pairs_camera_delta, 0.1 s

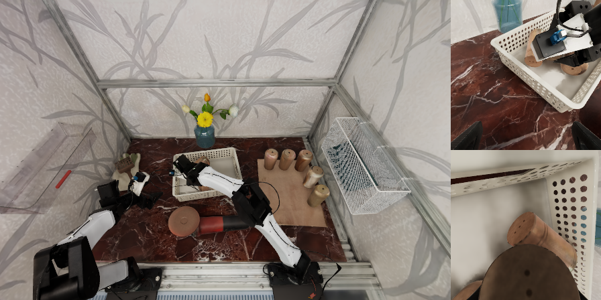R -155 118 951, -14 4 99, 10 -99 6, 60. L -325 174 840, 53 -23 82, 81 44 -40, 95. Camera 878, -1 -65 -76

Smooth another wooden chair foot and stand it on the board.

R: position x=-6 y=-23 z=-14 rotation rx=-0.1 ry=+0.4 rz=+0.2 grip=-40 | L: position x=+0 y=+0 z=+0 rotation rx=-0.1 ry=+0.0 rz=+0.0 grip=+1
